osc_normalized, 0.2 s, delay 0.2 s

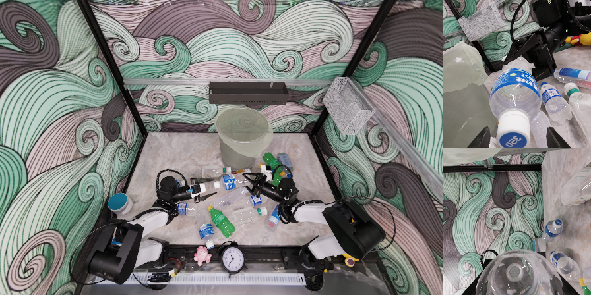R 284 -47 185, 50 87 -2, -2 -1 -100, 58. L 237 92 196, 27 -96 -4, -88 -23 -43, 52. Camera -129 54 890, 65 0 -76, 0 -100 0

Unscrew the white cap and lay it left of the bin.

[0.000, 0.000, 0.000, 0.000, 0.000, 0.000, 0.60, -0.003, 0.001, 0.001, 0.000, 0.000, 0.000, 0.12]
